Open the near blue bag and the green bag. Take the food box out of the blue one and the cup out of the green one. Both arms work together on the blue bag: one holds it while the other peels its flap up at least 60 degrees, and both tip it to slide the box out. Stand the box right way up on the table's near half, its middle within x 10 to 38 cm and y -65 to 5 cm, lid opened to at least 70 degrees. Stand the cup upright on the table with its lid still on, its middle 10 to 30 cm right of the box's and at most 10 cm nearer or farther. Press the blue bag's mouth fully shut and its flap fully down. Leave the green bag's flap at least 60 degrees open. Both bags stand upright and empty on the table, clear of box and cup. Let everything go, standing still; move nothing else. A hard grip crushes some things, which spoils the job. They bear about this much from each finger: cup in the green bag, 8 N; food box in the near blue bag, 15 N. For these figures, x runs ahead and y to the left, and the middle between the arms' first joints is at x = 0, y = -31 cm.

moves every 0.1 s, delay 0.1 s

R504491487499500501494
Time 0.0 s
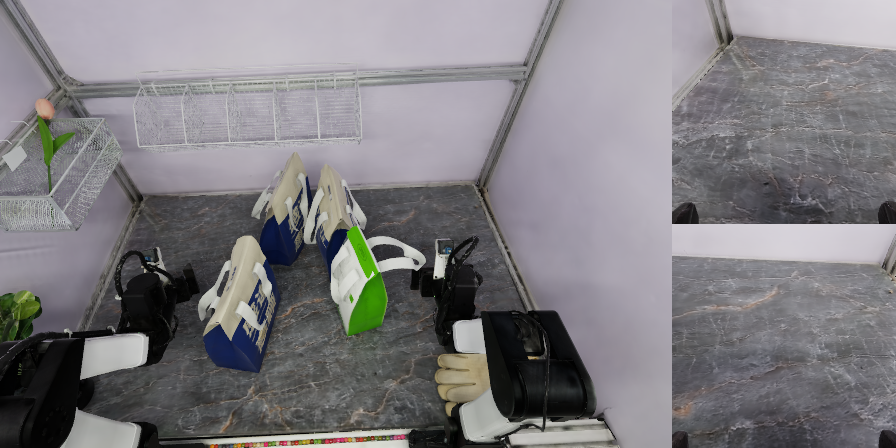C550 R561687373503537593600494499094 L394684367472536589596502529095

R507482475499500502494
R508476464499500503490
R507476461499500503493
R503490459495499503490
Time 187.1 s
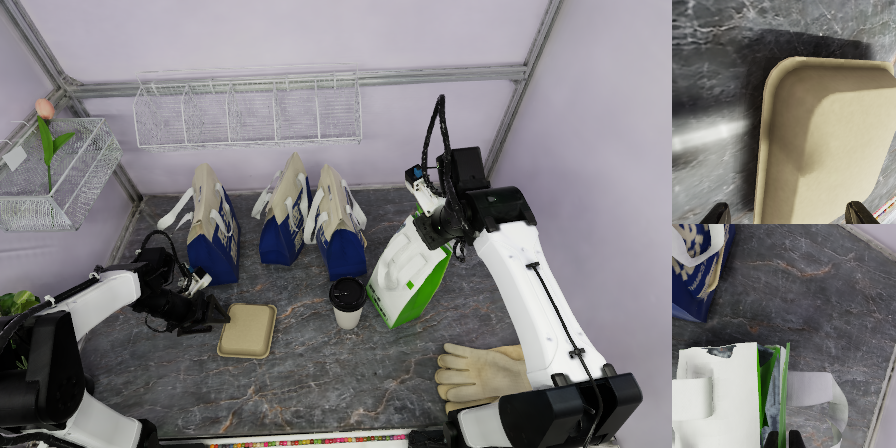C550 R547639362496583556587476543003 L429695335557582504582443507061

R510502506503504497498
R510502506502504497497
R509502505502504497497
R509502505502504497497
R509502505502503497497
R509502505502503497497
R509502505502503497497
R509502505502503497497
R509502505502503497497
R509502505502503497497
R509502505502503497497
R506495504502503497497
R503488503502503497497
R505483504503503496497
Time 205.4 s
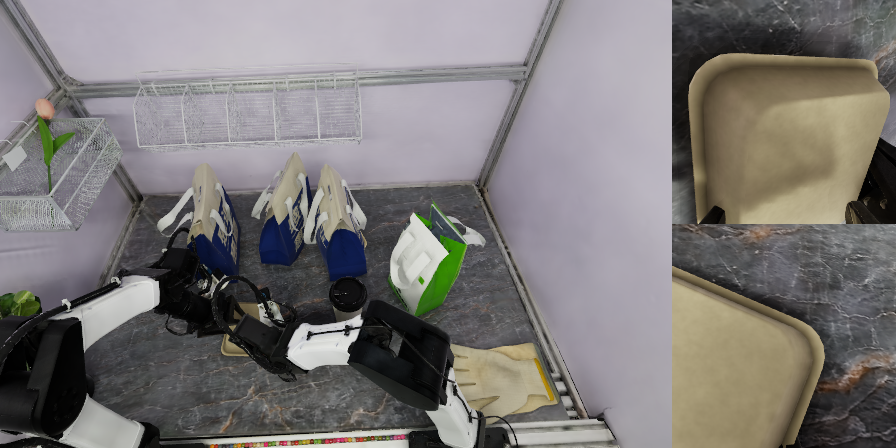C550 R462705338480576562593495536000 L440696335557582504582443510061

R489496498500498504500 L503504499
R490496498500498504500 L503504499
R490496498500498504500 L503504499
R490496498500498504500 L503504499
R491496498500498504500 L503504499
R491496498500498504500 L503504499
R491496498500498504500 L503504499
R491496498500498504500 L503504499
R491497498500498503500 L503504499
R491496498500498504500 L504504499
R491497498500498504500 L503504499
R491497498500498504500 L504504499
R491497498500498503500 L504504499
R491497498500498503500 L502507499
R491497498500498503500 L501509499
R491497498499498504500 L500512499
R491497498499498504500 L500514499
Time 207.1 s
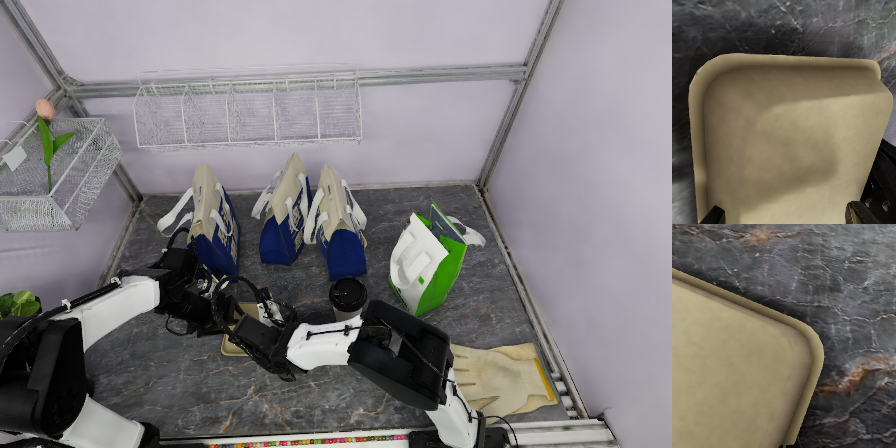C550 R461705338480576562593495536000 L440696335557582504582443510061

R491497498499498503500 L500513498
R491497498500498504500 L501512498
R491497498500498503500 L501511498
R491497498500498504500 L502511498
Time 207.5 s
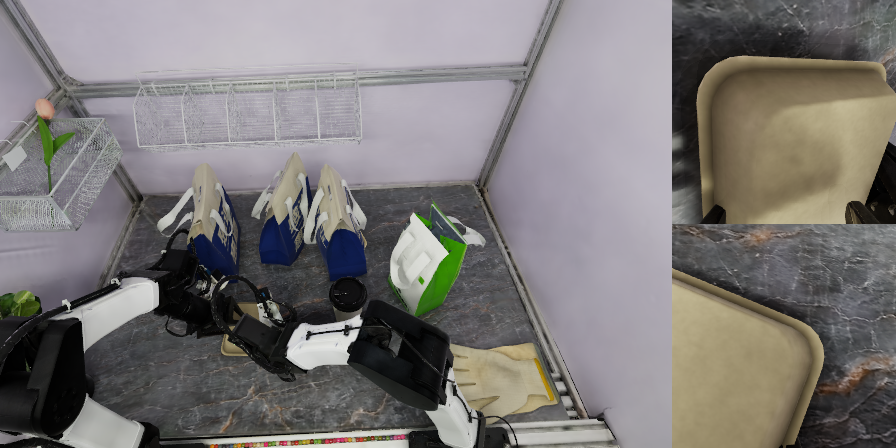C550 R461705338480576562593495536000 L440697335556582505582443510061

R491497498500498504500 L502511498
R491497498499498504500 L502510498
R491497498499498504500 L502510498
R491497498500498504500 L502510498
R491497498500498504500 L502510498
R491497498500498504500 L502510498
R491497498499498504500 L502510498
R491497498499498504500 L502510498
R491497498500498504500 L502510498
R491497498500498504500 L502510498
R491497498499498504500 L502510498
R491497498500498504500 L500512498
R491497498500498504500 L499514498
R491497498500498504500 L499514498
R491497498499498504500 L500513498
R491497498499498504500 L500512498
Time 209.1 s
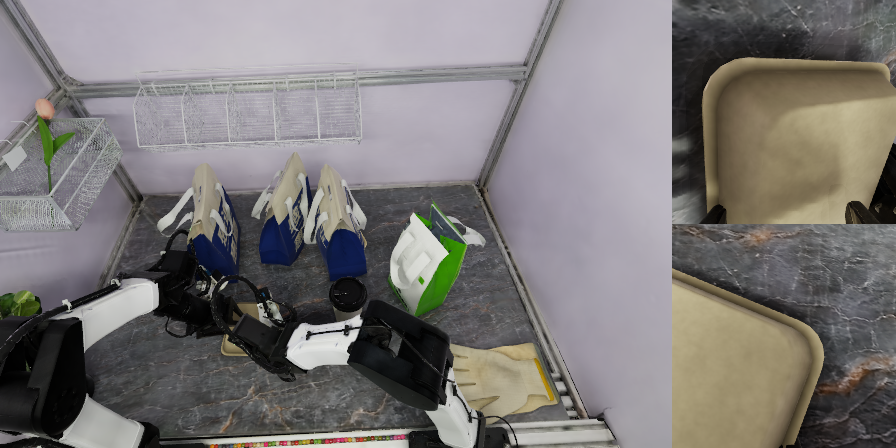C550 R461705338480576562593495536000 L439698335556582505582443509061

R491497498500498504500 L501511498
R493498498499498503500 L501510497
R493498498499498503500 L501509497
R493498498499498503500 L502509497
R493498498499498503500 L501509497
R493498498499498503500 L501509498
R493498498499498503500 L501509497
R493498498499498503500 L502509498
R493498498499498503500 L502509497
R493498498499498503500 L501509497
R493498498499498503500 L501509497
R493498498499498503500 L502509497
R493498498499498503500 L500511497
R493498498499498503500 L499513497
R493498498499498503500 L499513497
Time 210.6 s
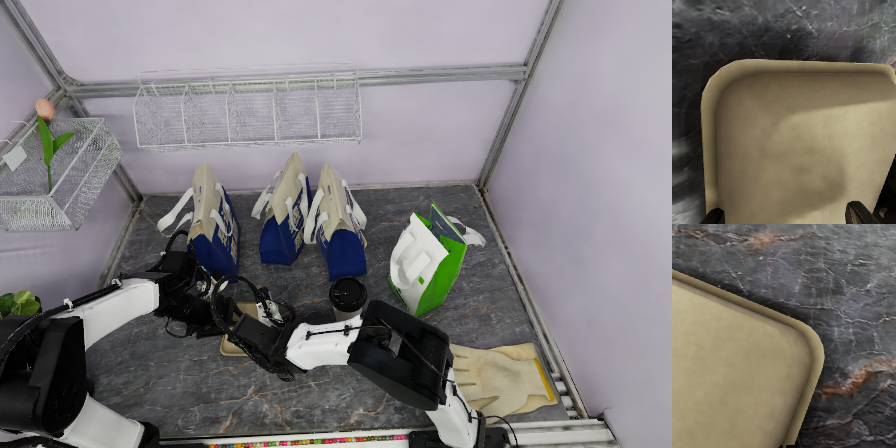C550 R461704338479575562593495536000 L439698335556583505582444509061

R494498498499498503500 L500513497
R494499497499498503500 L500513497
R494499497499498503500 L500513497
R494499497499498503500 L500513497
R494499497499498503500 L500513497
R494499497499498503500 L500513497
R494499497499498503500 L500513497
R494499497499498503500 L500513497
R494499497499498503500 L500513497
R494499498499498503500 L500513497
R494499497499498503500 L500513497
R494499497499498503500 L500513497
R494499497499498503500 L500513497
R494499497499498503500 L500513497
R494499497499498503500 L501512497499502499500
R494499497499498503500 L502511497499502498500
R494499497499498503500 L504508498499502494500
R494499497499498503500 L506506498499502490500
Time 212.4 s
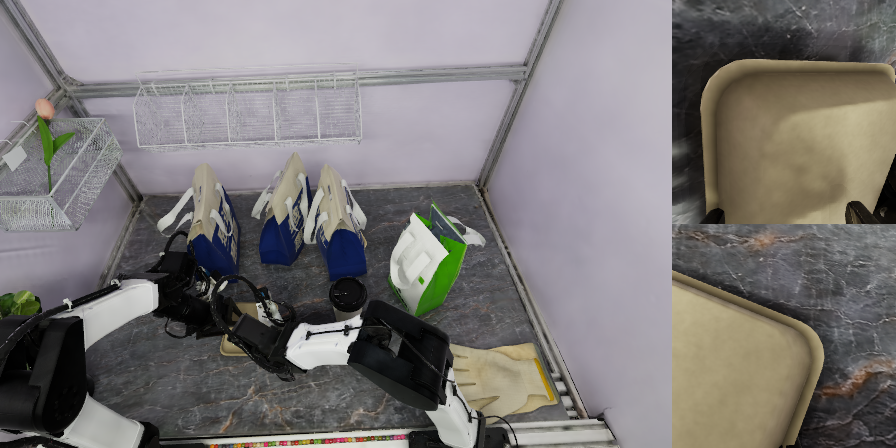C550 R461704338479575563593496536000 L439698335557582506582443509061

R494499497499498503500 L508503498499502487500
R494499497499498503500 L509500498500502485500
R494499497499498503500 L510498497500502485500
R494499497499498503500 L511496497501503484500
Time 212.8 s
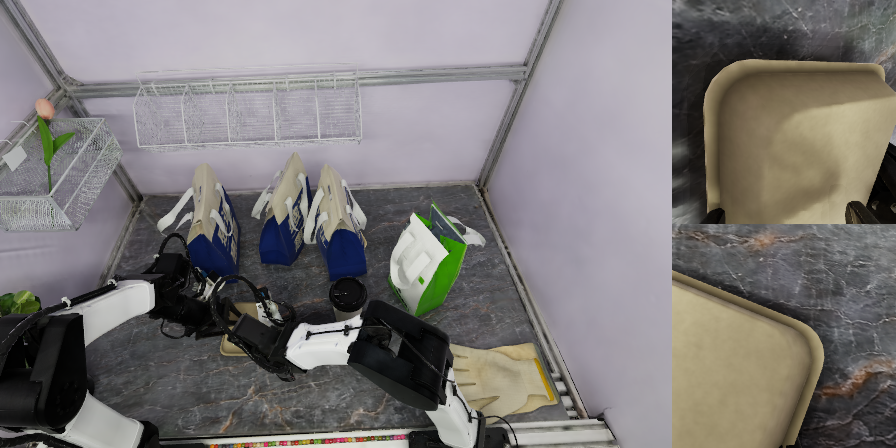C550 R461704338479575563593496536000 L438698335562578506577437510061

R494499497499498503500 L511495497501503487500
R494499497499498503500 L511493497500503489500
R494499497499498503500 L512494497500503490500
R494499497499498503500 L512494497500503491500
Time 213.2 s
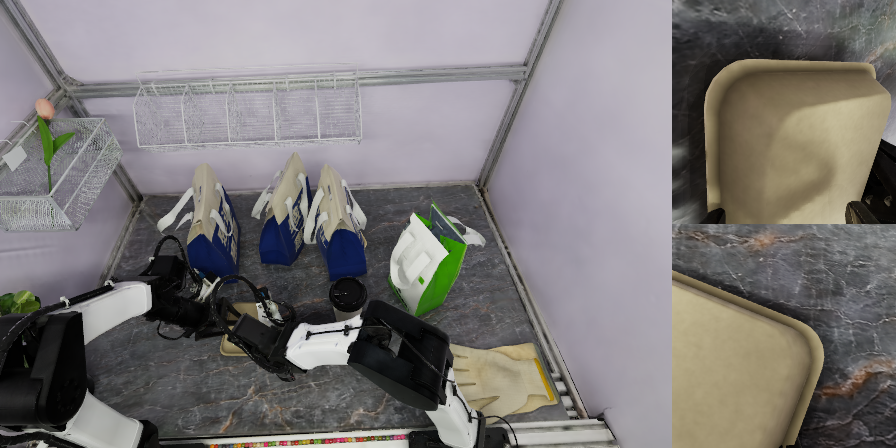C550 R461704338479575563593496536000 L438698335566574507574433509061

R494499497499498503500 L512494497500503491500
R494499497499498503500 L511494498500503491500
R494499497499498503500 L511494497500503491500
R494499498499498503500 L512494497500503491500
R494499497499498503500 L512494497500503491500
R494499497499498503500 L511494498500503491500
R494499497499498503500 L511494498500503491500
R494499497499498503500 L511494498500503491500
R494499497499498503500 L511494498500503491500
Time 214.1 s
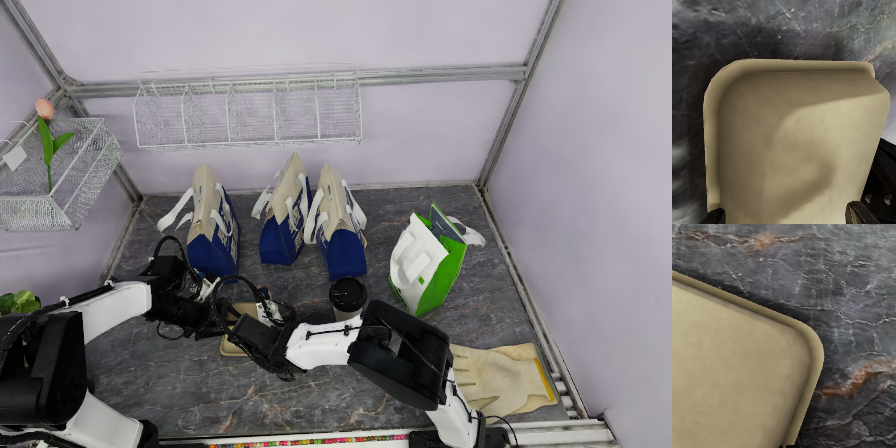C550 R461704338479575563593496536000 L438698335567574507574433509061

R494499497499498503500 L511494498500502491500
R494499497499498503500 L511494498500502492500
R494499497499498503500 L511492498500502491500
R494499497499498503500 L511489498500502490500
R494499497499498503500 L511489498500502490500
R494499497499498503500 L511489498500502490500
R494499497499498502500 L512489498500502490500
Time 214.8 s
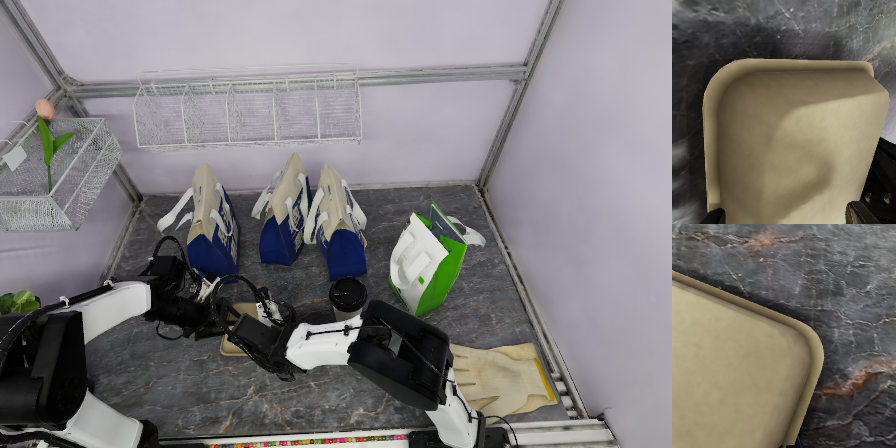C550 R461704338479575563593496536000 L438697335567574507573432508061

R494499497499498502500 L512489498499502490500
R495499497 L512490497499502490500
R495499497 L512490498499502490500
R495499497 L512490498499502491500
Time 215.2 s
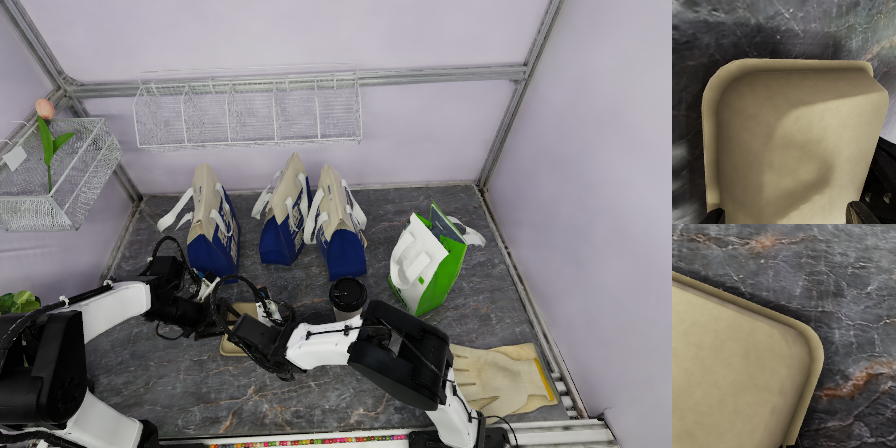C550 R460704338479575563593496536000 L438697335568573507573432508062

R495499497 L512490498499502491500
R495499497 L512490498499502491500
R495500497 L512490498499502491500
R495499497 L512490498499502491500
R495500497 L512490498499502491500
R495499497 L512490498499502491500
R495499497 L512490498499502491500
R495499497 L512490498499502491500
R495499497 L510488498499502489500
R495499497 L508486498500502487500
R495499497 L509486497499502488500
